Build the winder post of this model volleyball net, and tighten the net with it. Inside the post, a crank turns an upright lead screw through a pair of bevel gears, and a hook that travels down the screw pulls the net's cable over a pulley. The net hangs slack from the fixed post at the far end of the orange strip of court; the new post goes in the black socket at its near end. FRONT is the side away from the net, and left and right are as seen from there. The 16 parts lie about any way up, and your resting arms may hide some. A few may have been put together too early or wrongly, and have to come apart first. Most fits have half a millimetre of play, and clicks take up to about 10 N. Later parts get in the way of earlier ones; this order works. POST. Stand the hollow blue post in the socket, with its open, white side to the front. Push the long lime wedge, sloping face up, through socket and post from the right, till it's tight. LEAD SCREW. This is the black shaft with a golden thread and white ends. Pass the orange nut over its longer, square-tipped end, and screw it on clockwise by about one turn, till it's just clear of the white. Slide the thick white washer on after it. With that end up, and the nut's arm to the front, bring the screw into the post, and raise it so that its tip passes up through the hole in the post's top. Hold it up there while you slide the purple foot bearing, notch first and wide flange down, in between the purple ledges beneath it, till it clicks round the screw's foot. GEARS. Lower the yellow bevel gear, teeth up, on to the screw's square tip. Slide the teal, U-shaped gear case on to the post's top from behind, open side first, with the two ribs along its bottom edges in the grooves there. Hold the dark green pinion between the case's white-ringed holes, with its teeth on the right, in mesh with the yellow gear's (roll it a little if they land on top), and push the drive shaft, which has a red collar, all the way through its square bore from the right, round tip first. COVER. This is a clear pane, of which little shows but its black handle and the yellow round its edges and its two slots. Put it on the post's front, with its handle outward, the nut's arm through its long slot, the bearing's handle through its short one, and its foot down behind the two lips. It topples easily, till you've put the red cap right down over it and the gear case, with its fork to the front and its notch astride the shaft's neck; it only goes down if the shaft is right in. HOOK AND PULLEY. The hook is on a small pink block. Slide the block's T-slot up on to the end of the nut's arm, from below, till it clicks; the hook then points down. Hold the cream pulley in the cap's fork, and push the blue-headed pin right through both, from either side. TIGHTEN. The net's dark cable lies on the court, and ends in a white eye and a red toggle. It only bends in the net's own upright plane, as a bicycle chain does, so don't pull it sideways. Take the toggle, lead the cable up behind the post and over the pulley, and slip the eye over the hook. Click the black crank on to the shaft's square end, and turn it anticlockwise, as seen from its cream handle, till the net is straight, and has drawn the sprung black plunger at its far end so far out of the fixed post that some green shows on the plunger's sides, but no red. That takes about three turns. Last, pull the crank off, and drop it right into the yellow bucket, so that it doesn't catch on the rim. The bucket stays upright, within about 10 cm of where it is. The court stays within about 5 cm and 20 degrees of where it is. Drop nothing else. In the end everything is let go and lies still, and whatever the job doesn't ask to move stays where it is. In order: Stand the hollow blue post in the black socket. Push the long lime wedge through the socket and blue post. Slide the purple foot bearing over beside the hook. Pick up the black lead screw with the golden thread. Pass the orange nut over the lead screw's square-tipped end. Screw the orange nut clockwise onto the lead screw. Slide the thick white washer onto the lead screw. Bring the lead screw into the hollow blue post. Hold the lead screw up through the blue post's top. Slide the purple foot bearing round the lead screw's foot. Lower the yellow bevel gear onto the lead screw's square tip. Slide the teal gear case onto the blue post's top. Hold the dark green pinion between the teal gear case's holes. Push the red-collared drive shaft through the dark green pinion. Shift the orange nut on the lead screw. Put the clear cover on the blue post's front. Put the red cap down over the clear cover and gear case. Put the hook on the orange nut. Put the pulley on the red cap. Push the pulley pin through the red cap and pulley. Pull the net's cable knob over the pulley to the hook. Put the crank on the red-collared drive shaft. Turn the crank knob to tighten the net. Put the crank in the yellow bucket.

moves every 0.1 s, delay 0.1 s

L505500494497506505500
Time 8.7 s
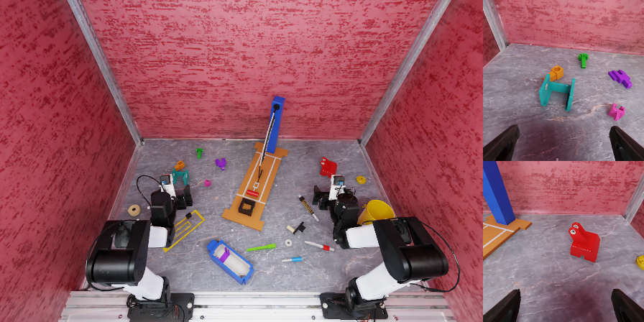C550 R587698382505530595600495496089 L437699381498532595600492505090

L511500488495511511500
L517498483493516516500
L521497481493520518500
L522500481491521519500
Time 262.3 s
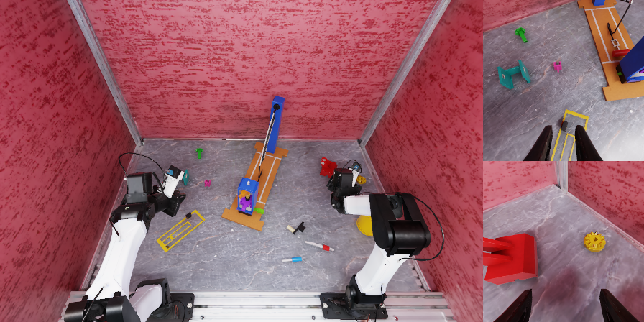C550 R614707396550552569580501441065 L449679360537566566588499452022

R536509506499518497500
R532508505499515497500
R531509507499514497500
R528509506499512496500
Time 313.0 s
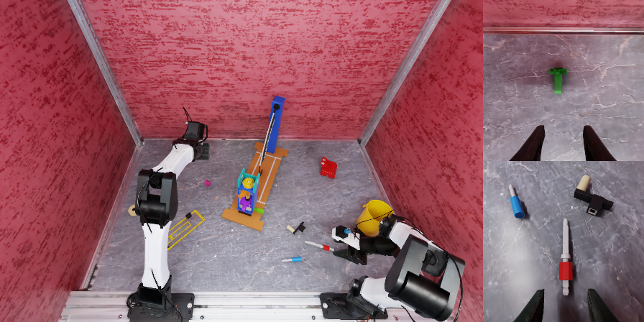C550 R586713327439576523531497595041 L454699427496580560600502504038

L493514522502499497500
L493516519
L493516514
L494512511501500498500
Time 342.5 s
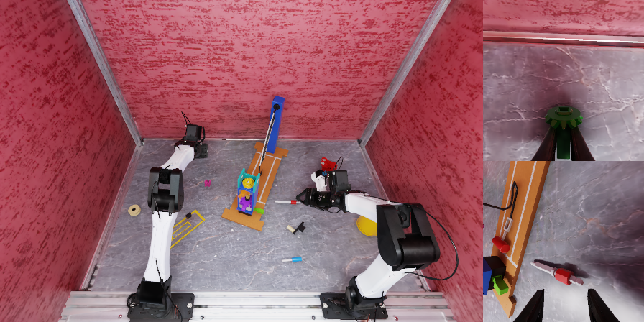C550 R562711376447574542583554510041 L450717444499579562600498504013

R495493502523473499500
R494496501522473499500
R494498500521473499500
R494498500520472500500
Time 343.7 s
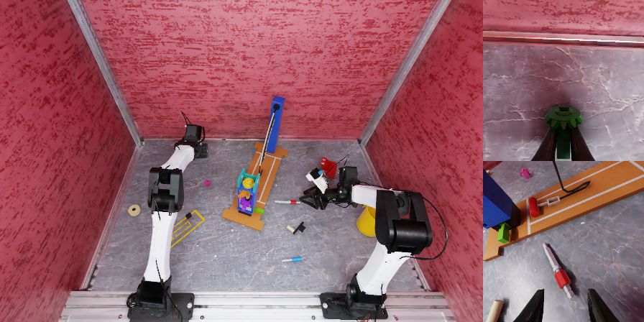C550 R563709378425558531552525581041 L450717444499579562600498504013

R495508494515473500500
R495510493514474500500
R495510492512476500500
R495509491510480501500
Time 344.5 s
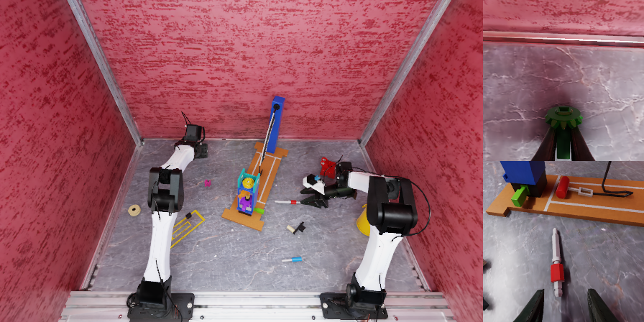C550 R564713379420558512514499599041 L450717444499579562600498504013

R494503490500494504500
R494502493499496504500
R494502495498497504500
R494502495497498504500
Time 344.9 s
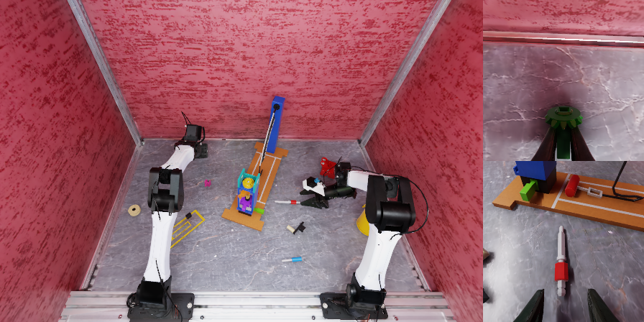C550 R563714378419558509508496600041 L450717444499579562600498504013

R495502496497499504500
R497500497498500503500
R498499499
hold
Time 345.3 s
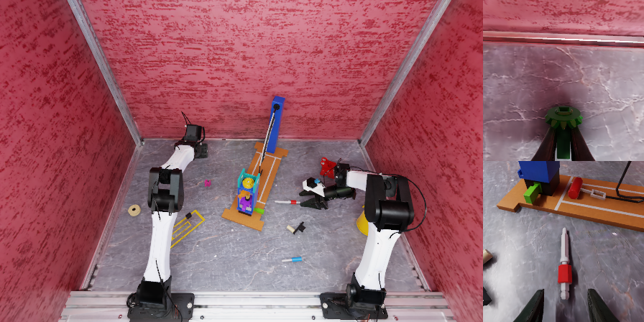C550 R562714377417556507507498600041 L450717444499579562600498504013

hold
hold
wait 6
R495507500
R490512500
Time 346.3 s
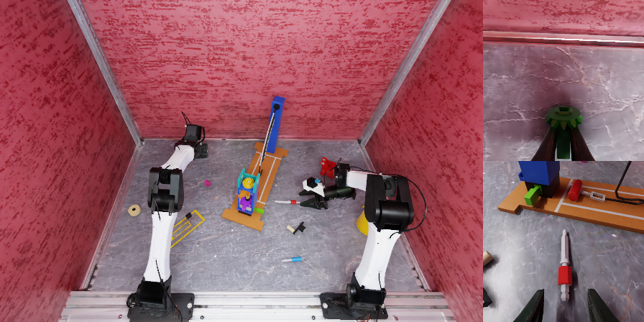C550 R562714377417555507507498600041 L450717444499579562600498504013

R488515501
R487513502
R489509505
R491507506
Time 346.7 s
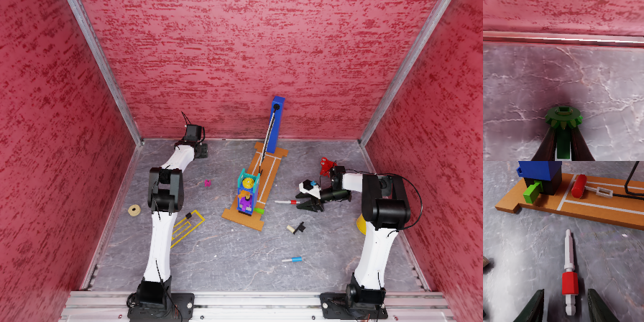C550 R559718376417555505507500600041 L450717444499579562600498504013

R492506505
R493506504
R493506504
R492506504
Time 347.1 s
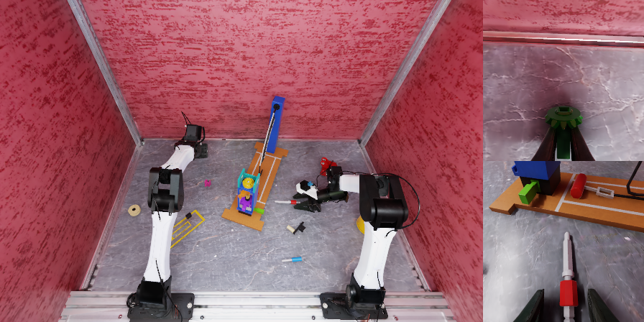C550 R557719376417555506507500600041 L450717444499579562600498504013

R494506503
R496504503
R498503503
R499502503
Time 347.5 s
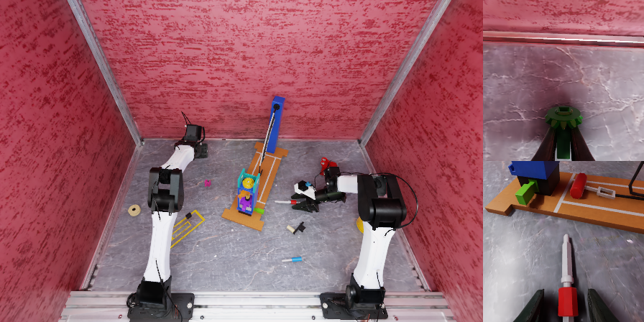C550 R555720377417555506507500600041 L450717444499579562600498504013

R499502502
R499502501
R499502501
R499502501
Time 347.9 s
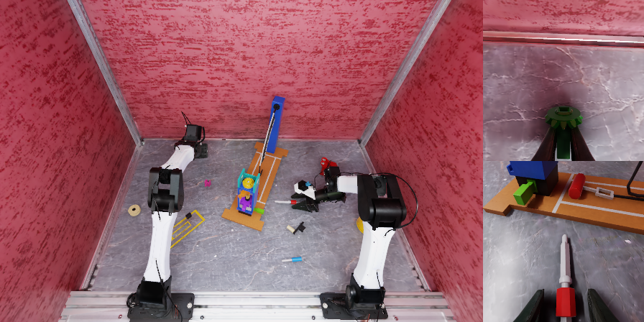C550 R555720377417555507508499600041 L450717444499579562600498504013

R500502500
R501502500
R501502500
R501502500
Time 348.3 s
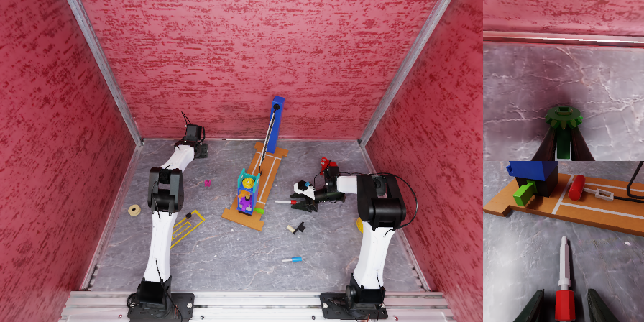C550 R555720377416554507507498600041 L450717444499579562600498504013

R501502500
R501502500
R501502500500499499460
R501502500500499499460
R501502500500500499481
R501502500500500499484
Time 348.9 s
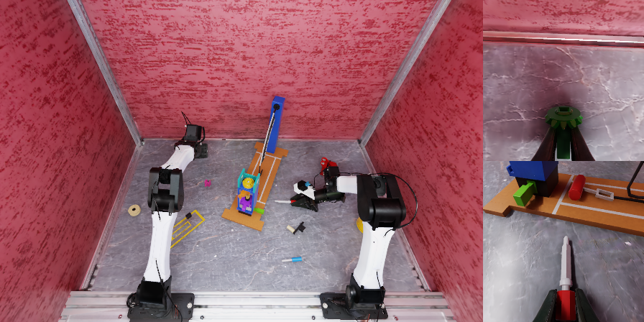C550 R555720377416555507507498600016 L450717444499579562600498504013

R501502500500500499484
R501502500500500499484
R501502500
R501502500
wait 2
R501493500 L501492499
R501485500 L501483499
R497466496498501500490 L508466493501505502490
R493448492497503501490 L515449486502510503490
R489437487495505503490 L521444480504515504490
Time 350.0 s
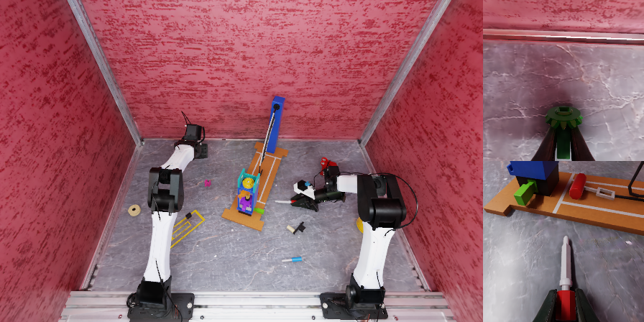C550 R555719377418557506507500600016 L450717443499580560600499503013

R483430485495507507490 L524439480507518504490
R481435481492508509490 L528433488512519504490
R480441479490509509490 L531428495517520503490
R485455485491507509490 L525431505518515501490
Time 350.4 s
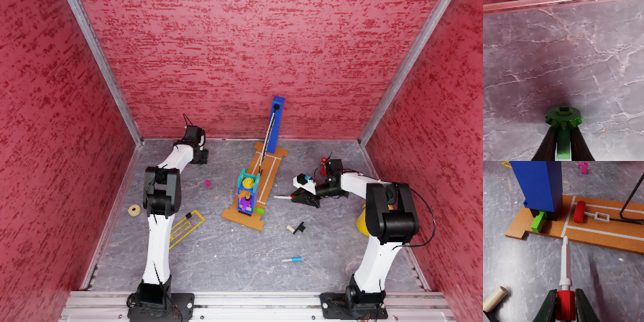C550 R551705373419558509512503599016 L453715430503586551599503489013

R484453485492507509490 L524430506519516501490
R484451484492507510490 L523429507520516501490
R480443480492508511490 L526428500520518502490
R484450485495506510490 L524430507520515500490
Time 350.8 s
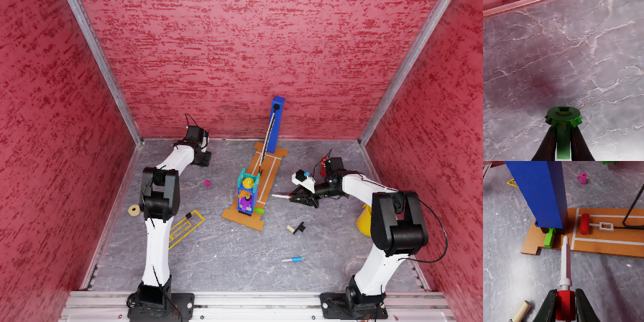C550 R547695368418556510520513597016 L458710423508587549596505474013

R484449485495506510490 L526427507521516500490
R484450484494507510490 L526428506521516500490
R481445480493507510490 L527429499520518501490
R484451485496505509490 L524432504520515500490
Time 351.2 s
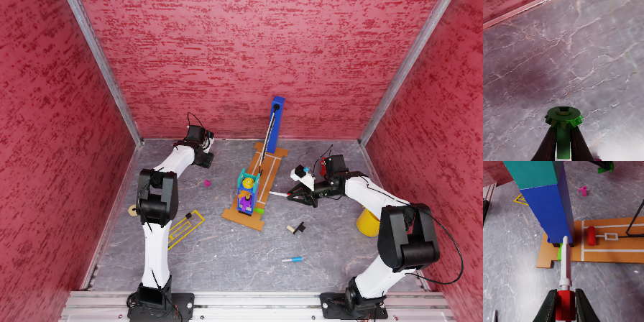C550 R543686364417554512526520594016 L462704419513586550592508461013

R485450485495506510490 L526431502519516500490
R486454486494507509490 L525434500518516500490
R486453485495506509490 L529432491518520501490
R486454484497505509490 L533429485518523501490
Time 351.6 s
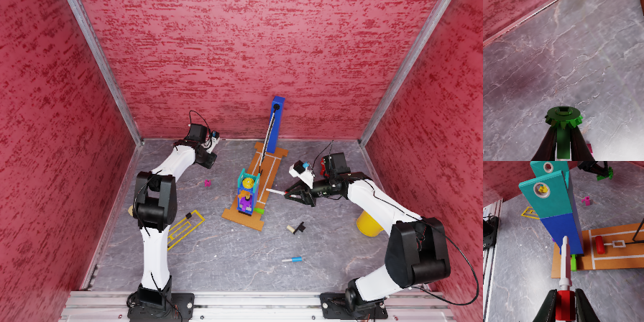C550 R539677360416553514531527591016 L467698415518585550585512449013

R491463489498503508490 L527433492518518500490
R493470492499502507490 L522438499517514498490
R496475495501501506490 L523440496516515499490
R496475495503500506490 L528439488516519500490
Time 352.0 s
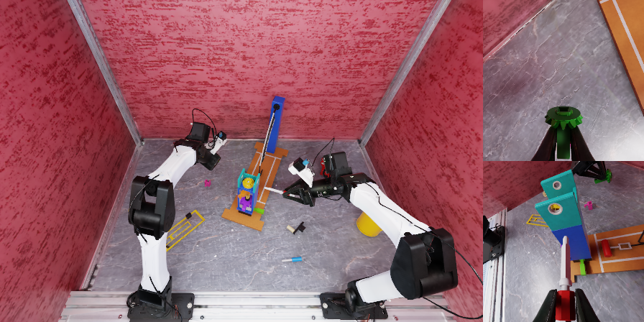C550 R538673359416552515535532588016 L472692410524584549577515438013

R496475495504499506490 L526437489516518500490
R496475495504499506490 L530430485518521499490
R496474495505498506490 L531429483518522500490
R496474495505498506490 L527435487517519499490
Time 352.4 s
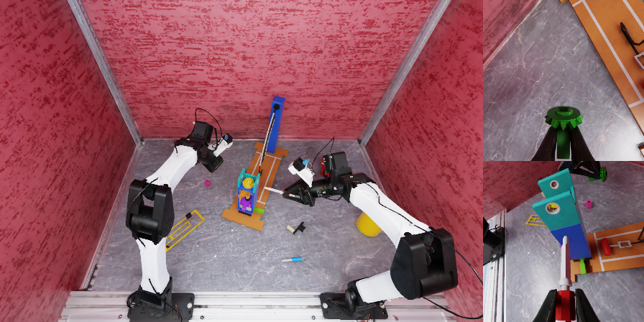C550 R538673359416552515536532588016 L478686403529584545564518426013

R496476495505498506490 L530434484517521499490
R496481496503498506490 L531432483517522499490
R496488499502498504490 L527433488517519498490
R497494501501499503490 L530427485518521498490
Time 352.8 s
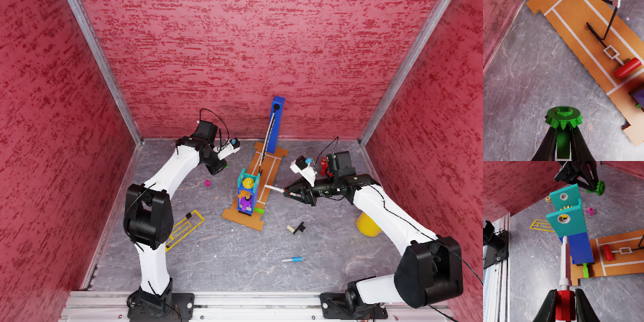C550 R537668357414549516534531589016 L483682396533586540551519416013

R498497502 L530426482518522498490
R499500502 L525432487518518497490
L521439491517514496490
R500502501 L521439487516516496490
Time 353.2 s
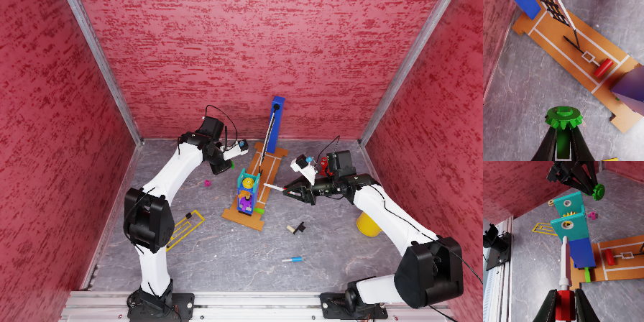C550 R536667357413547516533531589016 L489675390536586536535523409013

R500502501 L527435482517521497490
R501502500 L526436486517518496490
R501503500 L529437481517521496490
R501503500 L527439477515523497490
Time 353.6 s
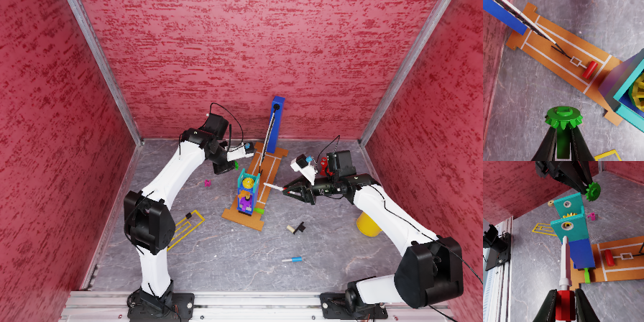C550 R536666357413546516533530590016 L494669384539587531519525405013

R501503500 L528438473516526498490
R501503500 L530439471516528498490
R501502500 L529450470513529499490
R500502500 L532456469511530498490
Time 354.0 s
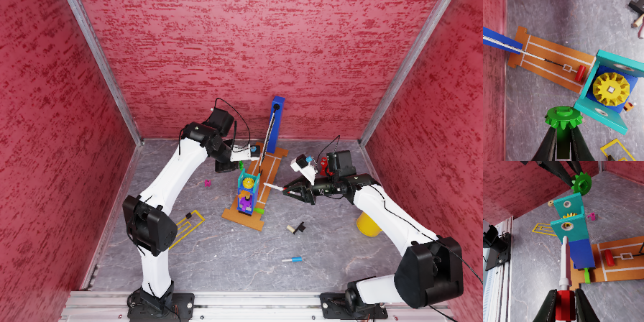C550 R536666357413546516533530590016 L497658378541587528497532405013

R500502500 L531465473509525496490
R501502500 L523479479508520497490
R500502500 L517484486508517497490
R500502500 L517485490509515496490
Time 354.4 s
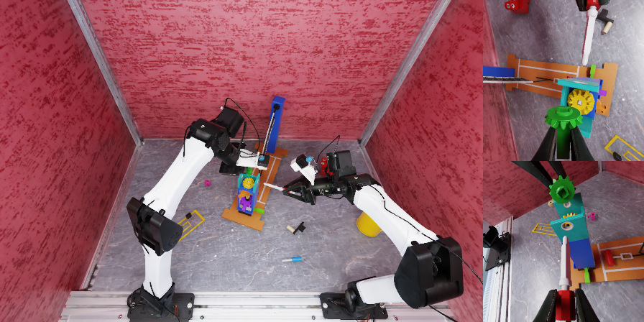C550 R536666357413546516533530590016 L504656370543588519476532408013

R500502500 L516485493509512495490
R501502500 L516487496509509494490
R501502500 L514485500509507493490
R500502500 L513481503511505491490
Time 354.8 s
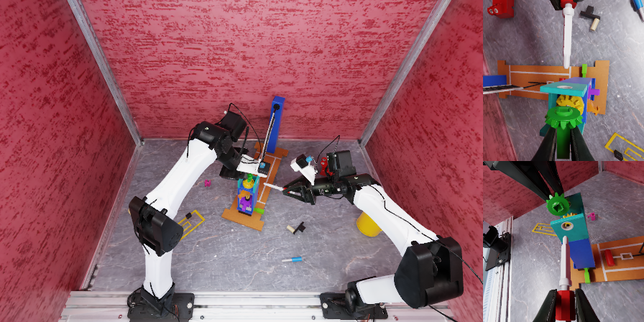C550 R536666357413546516533530590016 L504660367542590514469529410013

R500502500 L513481504511504491490
R500502500 L513484504510503491490
R500502500 L513485504509503492490
L513485504508503492490
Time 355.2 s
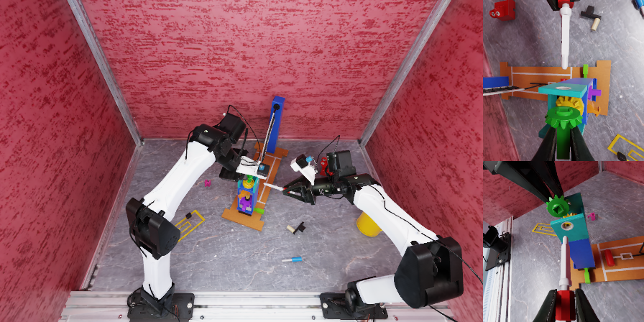C550 R536667357413546516533530590016 L505660367543589516468532411012

L513485505507503493490
L513485504507503493490
L513485504507503493490
L513485504507503493490
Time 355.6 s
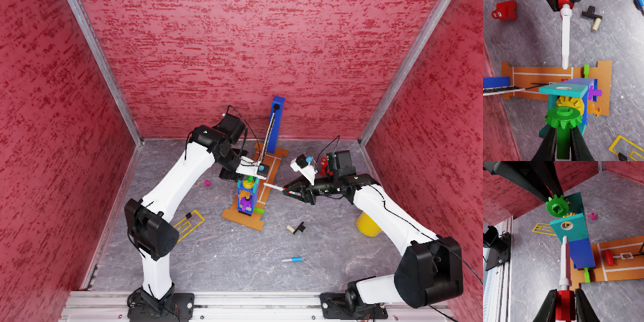C550 R536667357413546516533531589016 L505660367544588517468533411012

L511485504506503494490
L509486502506502495490
L506486502505502496490
L502488503504501497490
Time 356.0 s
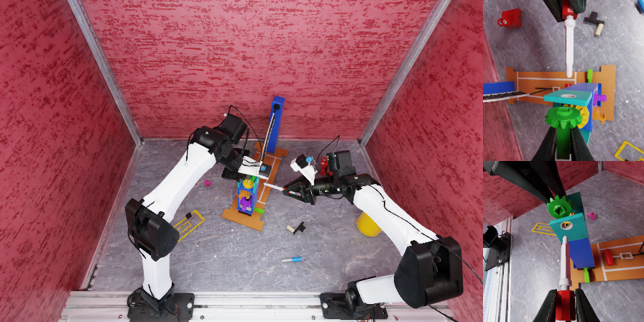C550 R536667357413547516533530589016 L507660368547586518467536413012

L500488502503500498490
L499489501503499498490
L499490501503499498490
L498492501
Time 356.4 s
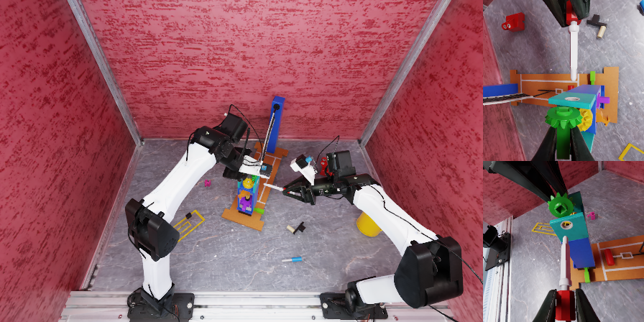C550 R536667357413547516533531589017 L508659368549585519467538414012

L498494500
L499497499
hold
hold
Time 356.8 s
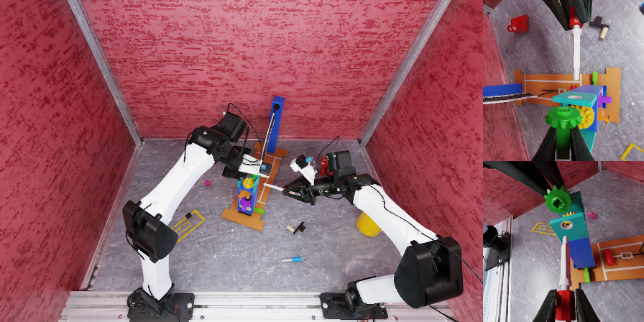C550 R536667357413547516533531589017 L508657368550584521467540415012

hold
L499503500501499501490
L498507501503497502490
L497509501503497503490
L497509502502497503490
L499507504501497503490
L498508503500497503490
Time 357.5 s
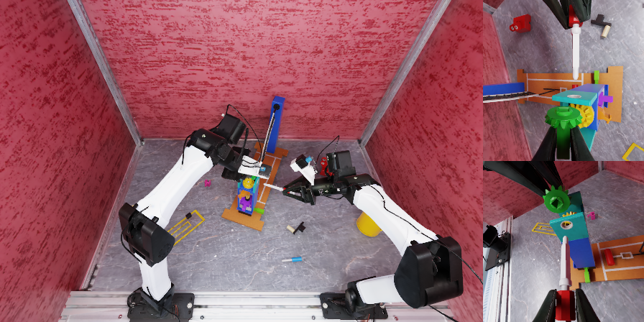C550 R536667357413547516533531589017 L508657368550584524468543416013

L498508502500497503490
L498508502499497503490
L498507501499498502490
L498504501
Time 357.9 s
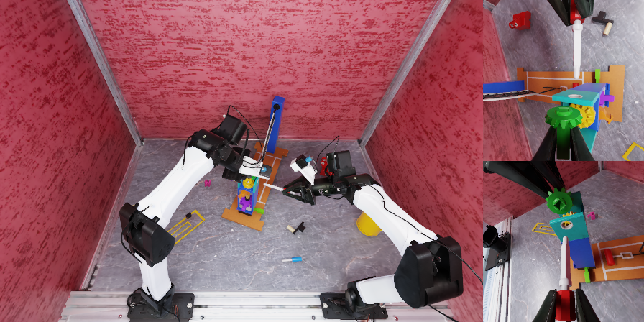C550 R536667357413547516533531589017 L508658368548584525468543415012

L499504501
L499502500
hold
hold
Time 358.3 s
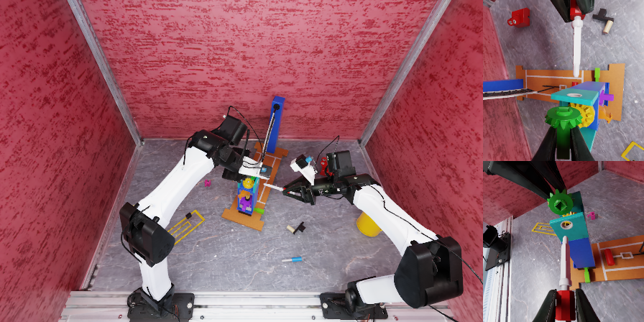C550 R536667357413547516533531589017 L507658368547585525469542415013

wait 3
L501501500
L502502499
L501502499
hold
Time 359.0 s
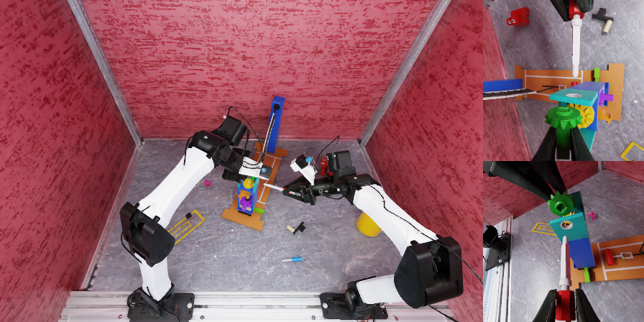C550 R536667357413547516533531589017 L507659368547585524469542415013

hold
L501498499
L501498499
L501498499
L501497499
L501497499
L500498499
L500498500
hold
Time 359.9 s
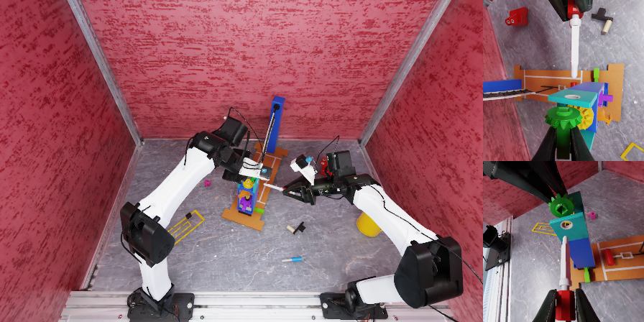C550 R536667357413547516533531589017 L508659368547585524469542415013

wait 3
L501501500
L501503500
L501505500
L501507500
L500508499
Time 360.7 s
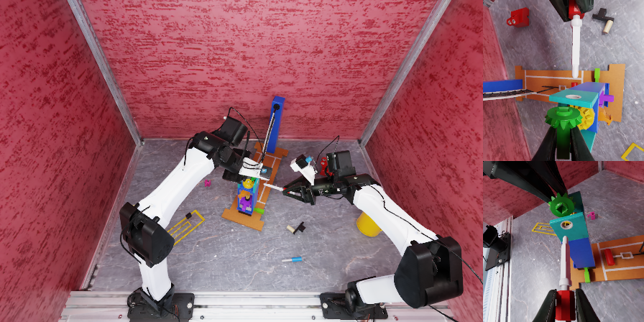C550 R536667357413547516533531589017 L508660368547585525469542415013

L500507500
L500504499
L500503500
hold
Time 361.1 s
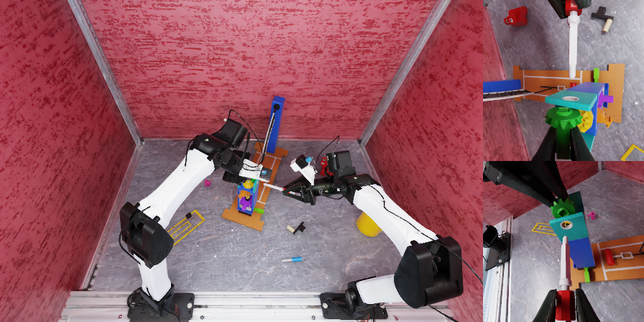C550 R536667357413547516533531589017 L508661368547585525469542415013

L500502499
L500502499
L500502499
L500502499
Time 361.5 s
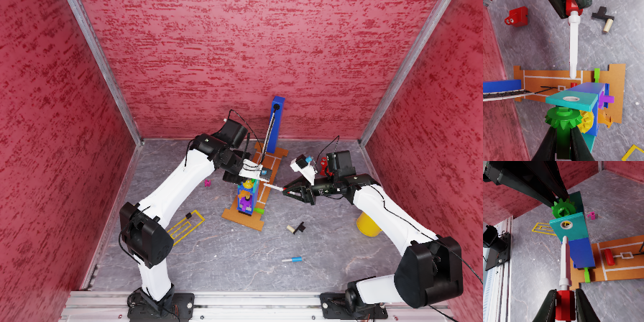C550 R536667357413547516533531589017 L508661368547585525469542415013

hold
hold
hold
hold
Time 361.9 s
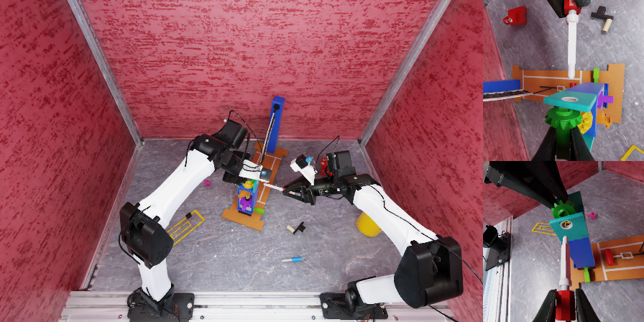C550 R536667357413547516533531589017 L508662368547585525469542415013

L499502501
L498504501
L498507501
L499507501
L500507502
L500506502
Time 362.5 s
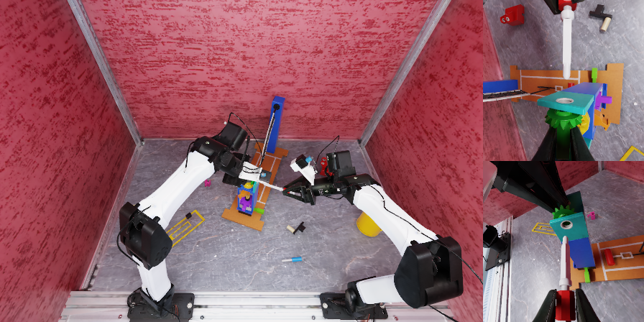C550 R536667357413547516533531589017 L507664367547585524469541415013

L500504502
L500501502
L500499502
L499499502
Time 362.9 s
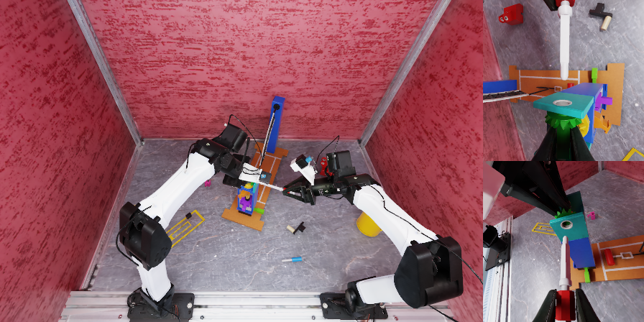C550 R536667357413547516533531589017 L508665368547585524469542415012

L499499502
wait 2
R497500502
R493500504
R490500505
R490499507
R492496508
